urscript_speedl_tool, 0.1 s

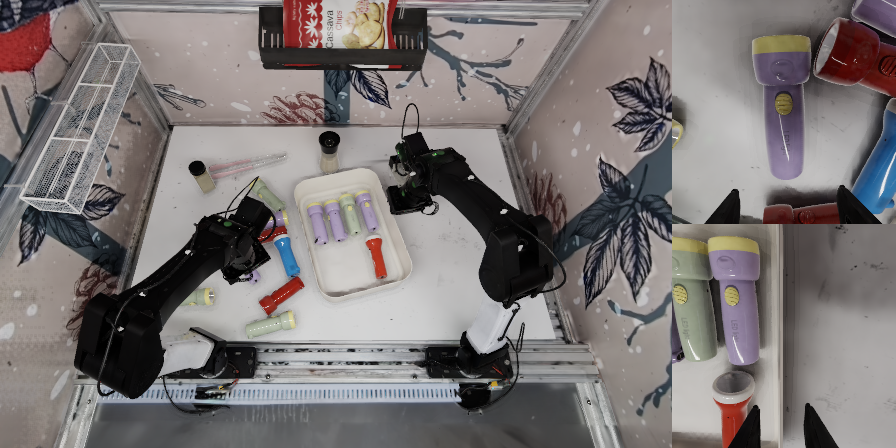R 180 797 457, -16 98 13, 96 12 26, 28. L -204 823 306, -10 99 13, 79 0 61, 59. Camera 911, 2 89 46, 100 -2 0

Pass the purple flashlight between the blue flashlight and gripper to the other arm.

speedl(in_tool([0.000, 0.000, 0.000, 0.00, 0.00, 0.00]), a=5) # right
rq_move(176) # right
speedl(in_tool([0.016, 0.029, 0.038, -0.13, 0.05, -0.02]), a=5) # left
rq_move(88) # left
